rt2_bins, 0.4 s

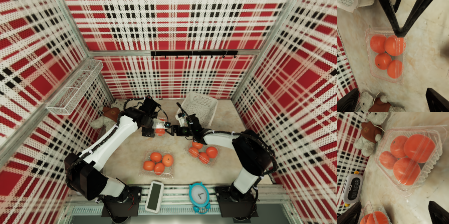R 344 37 117, 31 82 -47, 37 -56 -74, 94. L 325 146 210, 39 -13 -91, -90 12 -41, 94. Camera -51 54 796, 64 0 -77, -1 -100 0

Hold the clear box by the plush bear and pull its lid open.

0 128 131 129 123 127 127 0 154 152 113 127 145 116 0
